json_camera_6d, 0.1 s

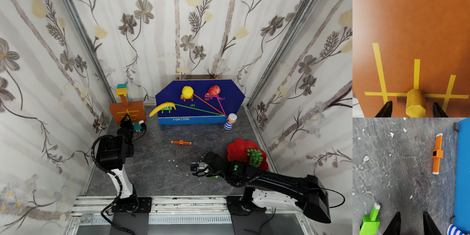R 152 255 809, -34 7 94, -1 -100 8, 28. L -320 6 952, -16 -78 60, -2 61 79, 52. Camera 912, 1 -63 -78
{"right": {"position": [0.152, 0.255, 0.809], "rotation": [-0.939, -0.019, -0.344, -0.007, -0.997, 0.076], "gripper": 0.028}, "left": {"position": [-0.320, 0.006, 0.952], "rotation": [0.987, -0.114, 0.110, -0.017, 0.614, 0.789], "gripper": 0.052}}

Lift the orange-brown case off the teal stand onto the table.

{"right": {"position": [0.152, 0.255, 0.809], "rotation": [-0.939, -0.019, -0.344, -0.007, -0.997, 0.076], "gripper": 0.027}, "left": {"position": [-0.316, 0.001, 0.961], "rotation": [0.989, -0.105, 0.108, -0.019, 0.625, 0.780], "gripper": 0.052}}
